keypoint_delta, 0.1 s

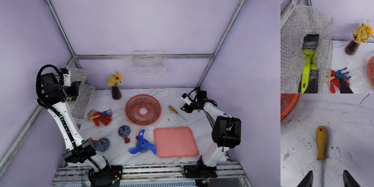R 364 803 551, -42 79 44, 74 1 67, 47. L -393 493 476, -10 57 81, 99 2 12, 34. Camera 906, 0 75 66, 100 0 0

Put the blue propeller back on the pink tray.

R500500500497500497503500503 L541503492505515488497517485
